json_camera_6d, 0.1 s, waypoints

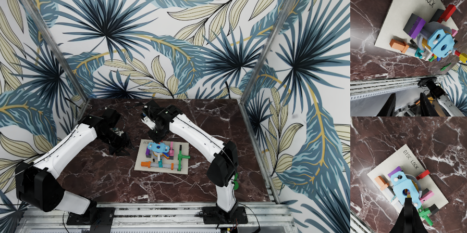R -86 96 798, -24 39 89, 66 -60 45, 9. L -205 166 774, 52 59 61, 77 -64 -3, 32. Camera 890, 1 -62 -79
{"right": {"position": [-0.086, 0.096, 0.798], "rotation": [-0.712, -0.693, 0.112, 0.658, -0.604, 0.450], "gripper": 0.009}, "left": {"position": [-0.205, 0.166, 0.774], "rotation": [-0.378, -0.484, 0.789, 0.765, -0.643, -0.028], "gripper": 0.032}}

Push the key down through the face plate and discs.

{"right": {"position": [-0.085, 0.104, 0.799], "rotation": [-0.716, -0.689, 0.109, 0.646, -0.596, 0.477], "gripper": 0.000}, "left": {"position": [-0.205, 0.166, 0.774], "rotation": [-0.378, -0.482, 0.790, 0.764, -0.645, -0.028], "gripper": 0.033}}
